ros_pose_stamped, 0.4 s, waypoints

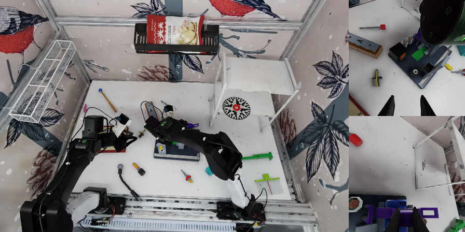R 365 -49 127, 69 -47 -55, -4 -78 62, 18. L 263 181 171, 44 -68 -58, -74 -65 20, 31. Camera -108 -19 932, 54 2 -84, 4 -100 0
right_pose: {position: {x: 0.3649, y: -0.0494, z: 0.1273}, orientation: {x: 0.874, y: 0.104, z: 0.359, w: 0.311}}
right_gripper: {position: 0.0175}
left_pose: {position: {x: 0.2634, y: 0.1813, z: 0.1714}, orientation: {x: 0.828, y: -0.325, z: 0.372, w: 0.267}}
left_gripper: {position: 0.0314}

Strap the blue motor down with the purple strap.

right_pose: {position: {x: 0.3645, y: -0.0432, z: 0.1197}, orientation: {x: 0.873, y: 0.112, z: 0.360, w: 0.310}}
right_gripper: {position: 0.0000}
left_gripper: {position: 0.0313}
